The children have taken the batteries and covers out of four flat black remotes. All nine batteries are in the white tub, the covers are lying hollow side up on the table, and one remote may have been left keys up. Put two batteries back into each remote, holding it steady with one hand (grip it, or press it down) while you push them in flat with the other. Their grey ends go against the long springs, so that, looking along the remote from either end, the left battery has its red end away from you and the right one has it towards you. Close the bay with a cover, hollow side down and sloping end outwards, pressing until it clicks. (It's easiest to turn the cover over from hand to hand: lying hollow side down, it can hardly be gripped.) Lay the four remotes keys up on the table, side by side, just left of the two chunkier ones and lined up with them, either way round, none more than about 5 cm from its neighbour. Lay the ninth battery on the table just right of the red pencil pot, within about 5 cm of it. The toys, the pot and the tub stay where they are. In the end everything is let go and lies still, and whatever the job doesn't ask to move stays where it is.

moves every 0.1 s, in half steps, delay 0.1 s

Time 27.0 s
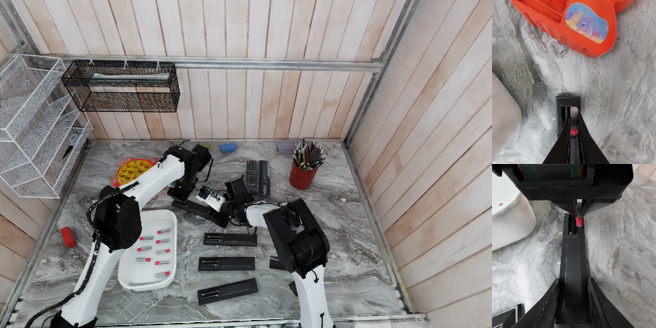C550 R476718373429564529537498593040 L451713385473595514536497593009

L506516491494502502491
L506514491494502502491
L504510492
L504504492
L504504492
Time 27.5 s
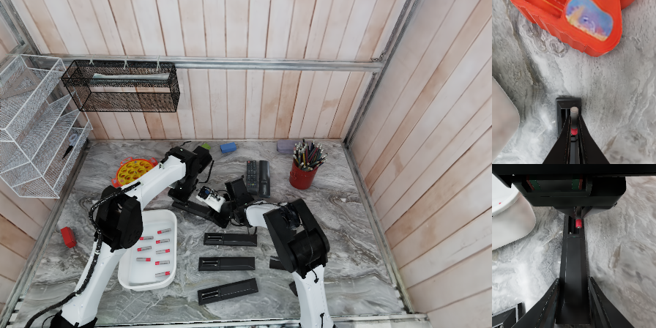C550 R476718373429565529537499593040 L451714385472595512536498593009

L504504492
L504504492
L502504493
L502504493
L501504494
L501504494
L502504496
hold
